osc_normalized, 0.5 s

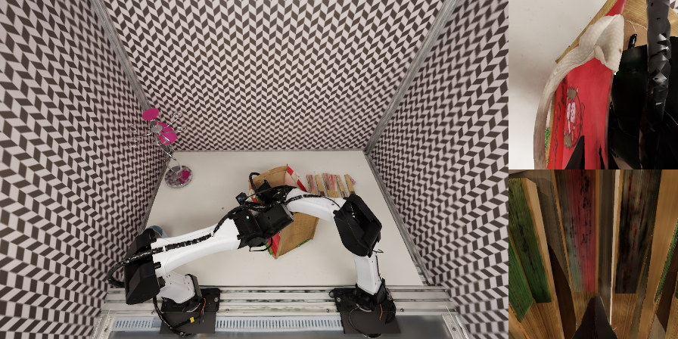R 289 -13 33, 15 1 -99, 35 -94 4, 0. L 237 44 193, 69 -10 -71, 42 -75 52, 12. Camera -114 70 872, 64 1 -77, 0 -100 -1

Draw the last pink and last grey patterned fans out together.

[-0.002, -0.062, 0.101, 0.027, 0.009, 0.054, -0.43, 0.000, 0.000, 0.000, 0.000, 0.000, 0.000, 1.00]
